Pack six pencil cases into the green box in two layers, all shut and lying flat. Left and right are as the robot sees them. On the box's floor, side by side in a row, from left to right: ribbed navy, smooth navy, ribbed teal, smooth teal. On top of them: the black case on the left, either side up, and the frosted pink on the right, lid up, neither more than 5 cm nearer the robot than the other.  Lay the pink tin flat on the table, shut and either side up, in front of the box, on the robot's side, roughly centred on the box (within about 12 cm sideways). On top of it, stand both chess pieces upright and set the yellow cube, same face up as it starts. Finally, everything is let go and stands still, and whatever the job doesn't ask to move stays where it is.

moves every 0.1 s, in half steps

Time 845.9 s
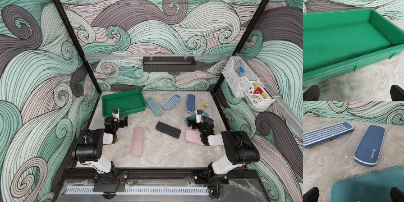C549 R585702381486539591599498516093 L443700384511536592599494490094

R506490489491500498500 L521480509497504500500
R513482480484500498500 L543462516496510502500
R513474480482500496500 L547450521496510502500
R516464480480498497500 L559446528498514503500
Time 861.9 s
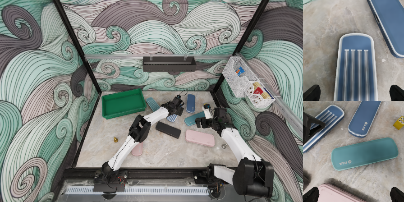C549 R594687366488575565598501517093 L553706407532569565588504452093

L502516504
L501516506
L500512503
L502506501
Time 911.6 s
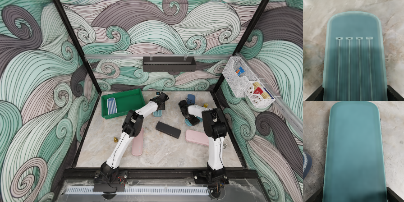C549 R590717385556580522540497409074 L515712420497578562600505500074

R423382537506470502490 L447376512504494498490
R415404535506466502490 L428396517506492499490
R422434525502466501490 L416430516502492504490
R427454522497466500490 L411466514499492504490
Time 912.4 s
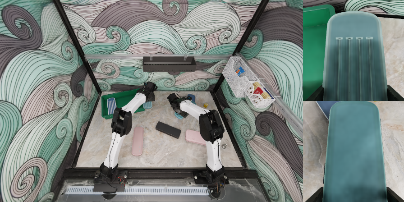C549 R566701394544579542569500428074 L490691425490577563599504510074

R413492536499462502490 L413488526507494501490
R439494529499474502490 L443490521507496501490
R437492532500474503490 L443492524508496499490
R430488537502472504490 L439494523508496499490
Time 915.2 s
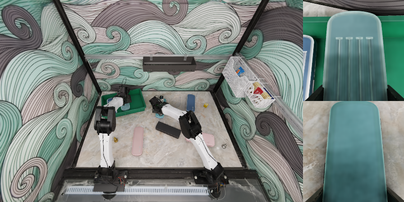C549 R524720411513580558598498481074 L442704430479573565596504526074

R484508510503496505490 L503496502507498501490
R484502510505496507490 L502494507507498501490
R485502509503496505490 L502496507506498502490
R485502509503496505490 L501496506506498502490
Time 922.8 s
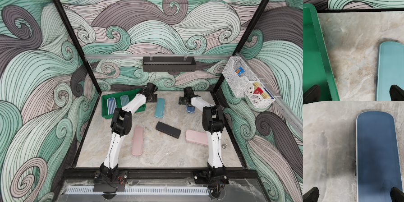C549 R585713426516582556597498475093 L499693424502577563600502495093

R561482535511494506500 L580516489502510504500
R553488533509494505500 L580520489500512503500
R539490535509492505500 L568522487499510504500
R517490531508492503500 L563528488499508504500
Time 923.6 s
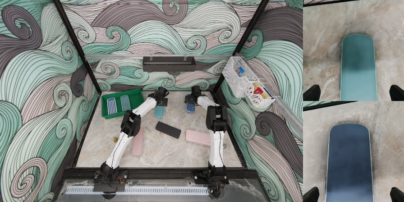C549 R596713429516581556597498475093 L519701421509578562599502484093

R491488518506494505500 L514524495
R492488517508496503500 L507520501
R496492512506498502500 L506522502
R498496506 L506526499
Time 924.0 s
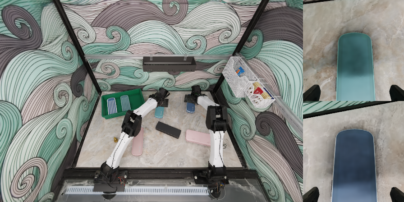C549 R595711431513580559597501477093 L521703421510578562599502483093

L505530497
L505534497
L507532495
L504526495
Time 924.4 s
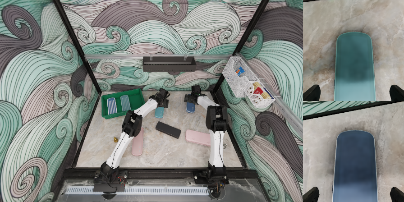C549 R595711431513579560597502477093 L522705421510577563598502483093

L502522494
L502518494
L502516494
L502516494
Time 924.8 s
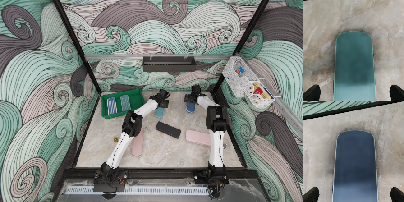C549 R595711431513579560597502477093 L522706421509577563599502483093

L502514494
L501508498
L499504502
L496502502
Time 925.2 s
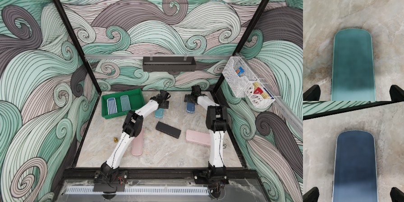C549 R595711431513579560597502477093 L522708420508577563598504483093

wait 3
L498512503
L499524507
L501532506
L500536503
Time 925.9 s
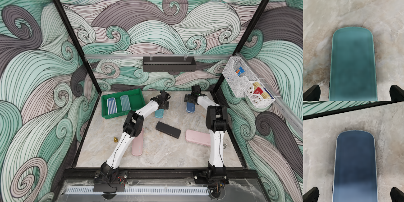C549 R595711431513579560597502477093 L522711421507577563598504483093

L500530500
L502516504
L502510504
L503510502
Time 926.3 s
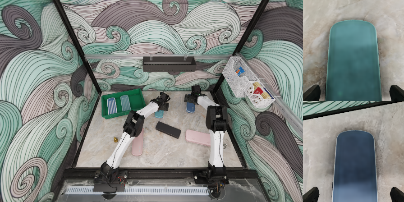C549 R595711431513579560597501477093 L522715421507578562598504483093

L500514500
L500512497
L500508500
hold
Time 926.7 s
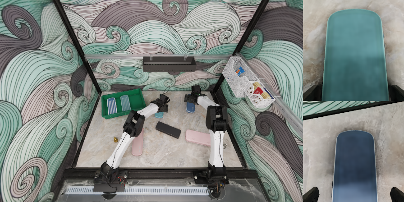C549 R595711431513579560597501477093 L522719420507578562598505483093

L503488505
L503488502
L502488501
L502490501
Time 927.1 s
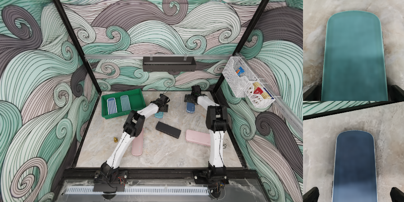C549 R595711431513579560597501477093 L522719420507578562598504483093

L502488501
L502488501
L502488501
L502488501
L502490501
L502490501
L502490501
L502490501
L502490501500500497460
L502490501500500497460
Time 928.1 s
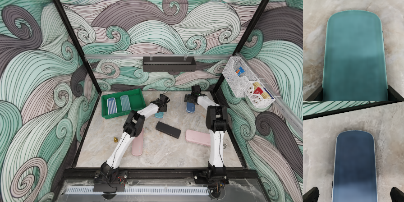C549 R595711431513579560597501477093 L522719420507578562598504483075

L502490501500500497460
L502490501501500498460
L502490501501500498460
L502492501
L500466500
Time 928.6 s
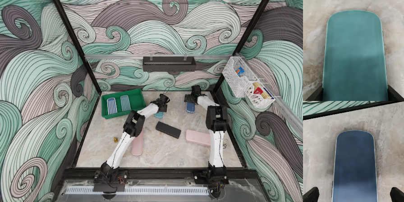C549 R595711431513579560597501477093 L522719420507578562598504483074

L498442499500500500490
L486402505500498500490
L475370513503494500490
L442366526506488499490
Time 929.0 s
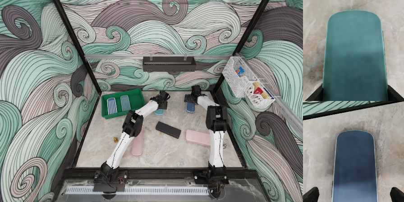C549 R595711431513579560597501477093 L521706421507578563599504484074

L411380532506482499490
L396424533502478501490
L396460533500478503490
L407480529499480504490
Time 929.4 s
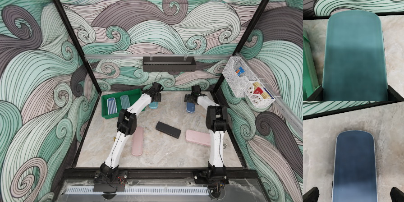C549 R595711431513579560597501477093 L506692427502576565600502494074

L413490526502480504490
L413490526502480504490
L411488529505478504490
L407490534506476502490
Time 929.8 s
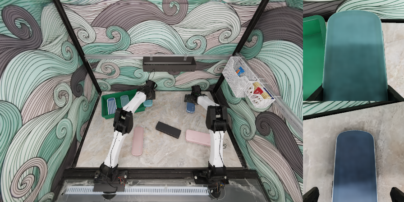C549 R595711431513579560597501477093 L493691431496576565600503503074

L405494535508476503490
L410498534508478503490
L412498535509478502490
L412498538509478502490
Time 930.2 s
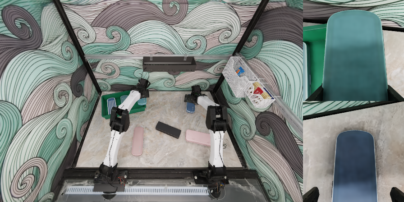C549 R595711431513579560597501477093 L479691435489575565599503513074

L420498537509478502490
L419508538509478502490
L418518540510478503490
L433522537510482503490
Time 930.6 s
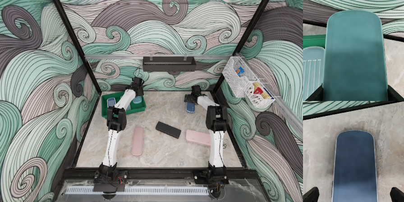C549 R595711431513579560597501477093 L467690439483573566598503522074

L454550530508486503490
L475574519502490504490
L489586511499494504490
L493570512500494503490
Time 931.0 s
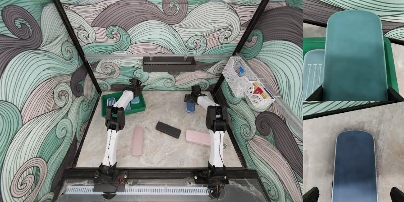C549 R595711431513579560597501477093 L462695441481572567597503525074

L500560503
L505554494
L505552487
L506530489
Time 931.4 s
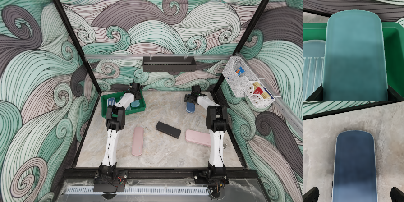C549 R595711431513579560597501477093 L462704439480574564596504526074

L510502497507498501490
L510488497510498500490
L508488493509498502490
L508492493509496502490
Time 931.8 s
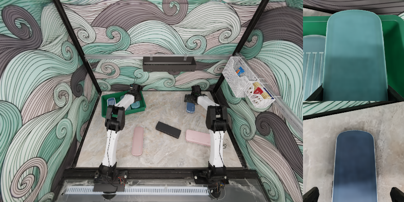C549 R595711431513579560597501477093 L463704437480574565597504526074

L508496493507496501490
L507496498506496502490
L503496502506496502490
L501494506506496502490
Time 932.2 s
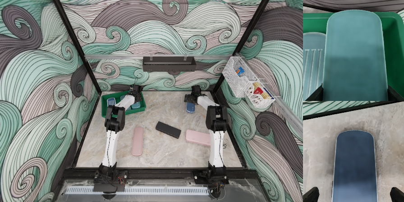C549 R595711431513579560597501477093 L463705435480573565597504526074

L501494506506496502490
L500494503506496502490
L500494503506496502490
L500496503
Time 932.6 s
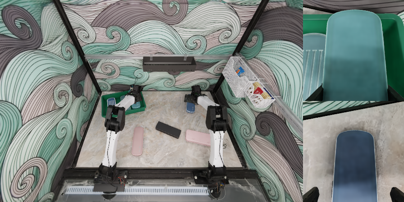C549 R595711431513579560597501477093 L463704436479572566596504526074

L500496503
hold
hold
hold
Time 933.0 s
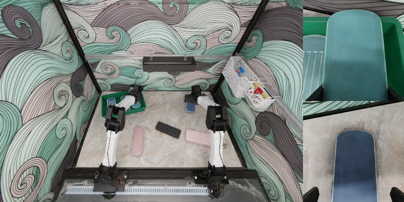C549 R595711431513579560597501477093 L463704436478571567596504528074

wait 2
R500512503 L505504494
R502524507497502500500 L507508488498504499490
R502538507 L507514488
R501544508 L507518491
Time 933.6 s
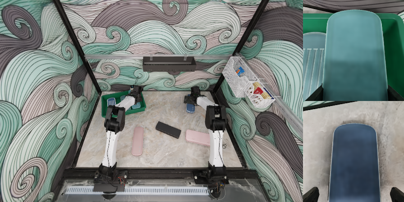C549 R595715431513581557597501477093 L463704435478571567596504527074

R501534506 L508526496
R499526504507502501500 L507534495
R500516503507502501500 L507540495
R501506506507502501500 L507548495493502499490
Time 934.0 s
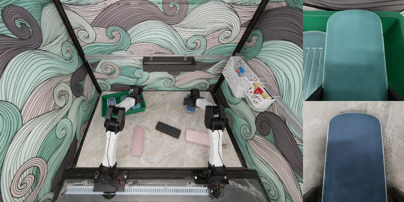C549 R595721430513581557597501477093 L463706434479570568596503527074

R502500504 L505554497491502498490
R502500504 L504558498491502498490
L504560498488502499490
L504568498487502497490
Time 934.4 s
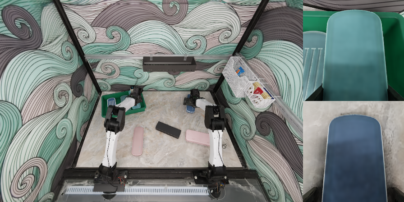C549 R595721431513580558597501477093 L464706435479570568596502528074

L501574498484502498490
L503578500481502498490
L503570500482504496490
L503562502482504496490
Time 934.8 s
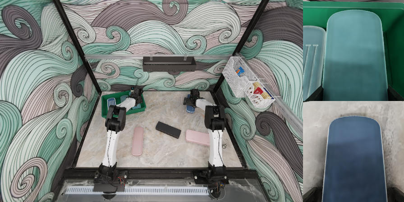C549 R595721431514580559597501476093 L464710435479572566596503527074

L502560504481504495490
L499560507481502495490
L496562502481502498490
L494560498484502498490
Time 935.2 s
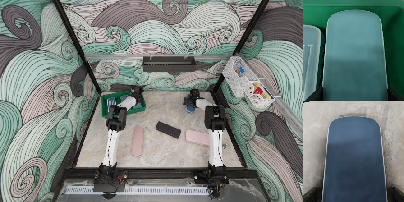C549 R595721431514580559597501476093 L465711436480574565596502527074

L494558495484502498490
L494554495486502499490
L494554495486502499490
L494554498487502497490
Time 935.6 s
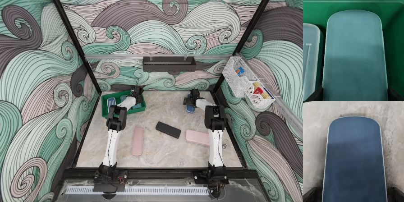C549 R595721431514580559597501476093 L465713436481575563596502526074

L494550495488502499490
L494534495493500499490
L498512496
L504498498
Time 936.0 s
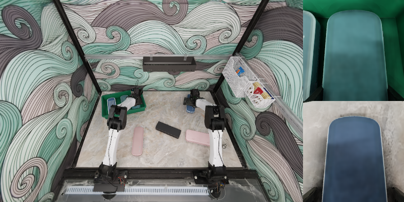C549 R595721431514580559597501476093 L463718436481578560596503526074

L506498499
L506498499
L506498499
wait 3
R500502497500500500460 L500498500500500500514
R500502497500500500460 L500498500500500500508
R498502499500500500460 L500498500500500500507
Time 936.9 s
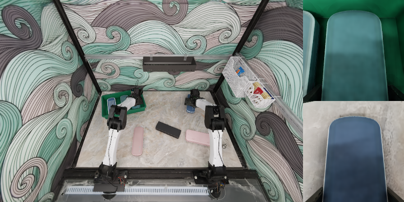C549 R595721431514580559597501476074 L463718436481578560596503526084

R500502497500498500460
R500502497500498500460
R498502499500498500460
hold
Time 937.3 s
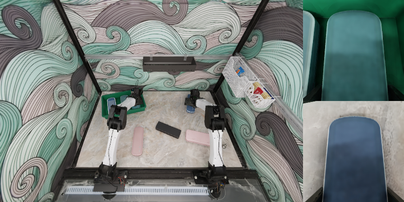C549 R596721431514579559597501476074 L463718436481578560596503526082

R497472498 L500470500
R497444498 L500444500
R468412495499496502490 L498402499
R441380492500494500490 L497364500
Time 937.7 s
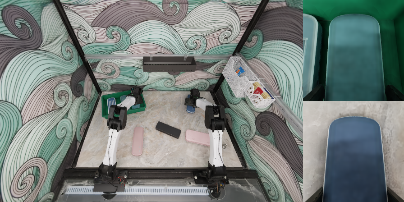C549 R595720430514581557597500476074 L463714436481579558596504526082

R415376492502492501490 L468376495507500501500
R400376495509490502490 L438400492512500501500
R405382502513492500490 L415436485510500503500
R416398500513496500490 L397468488511500506460
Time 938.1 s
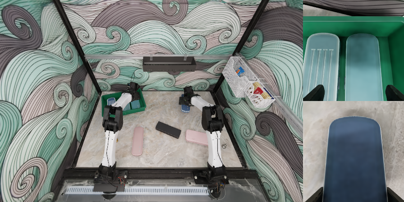C549 R580714427509584554599500483074 L459701434481576562596503527082

R422404502516498500490 L397480496513502505460
R422406502516498500490 L407474499516504505460
R418408504517498501490 L418462504522506504460
R413404508519498502490 L421450510525506504466
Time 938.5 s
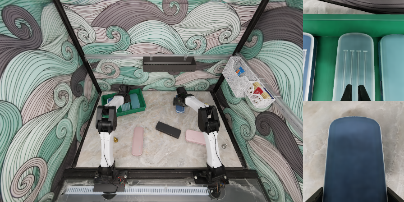C549 R565712424507584553599500488074 L440704431477575562596505529006

R413408508519498502490 L420448511526506505489
R414414506519498502490 L430466511525506504500
R415424505516498502490 L440486509520506503500
R416434503514498501490 L451500507518506504500
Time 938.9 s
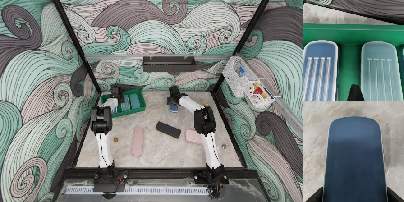C549 R550706423503583556600501492074 L428704431476570567595504530000

R416442503513498500490 L474508510515508504500
R415458502510498500490 L492514514513506503500
R420476498506498499490 L503520515512506501500
R422486495504498498490 L509530512509504502500
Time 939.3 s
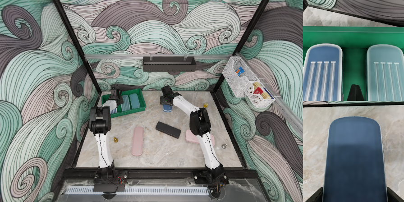C549 R537702422500581559600502496074 L426705432476567570596503529000

R421486494504498498490 L509544507504504501500
R430482496507500498490 L508550503
R428488497507500498490 L510554503
R430498496506498499490 L513554503
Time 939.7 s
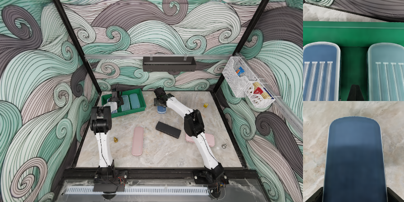C549 R523705420498581558600502501074 L426710432476566572596503529000

R444500500506500499490 L513546503
R466520501 L510538500
R487528507507504498490 L506528499
R496528512508506499490 L503520500
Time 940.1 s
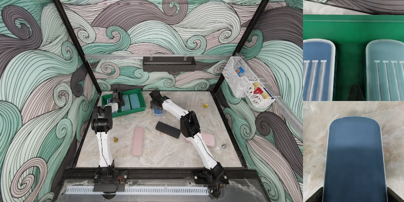C549 R517711418498582557600501503074 L427713433477565572596503529000

R498518516510506500490 L504520498
R495512519512504501490 L505522497
R492506519513504503490 L504522495
R492504519513504503490 L502516497
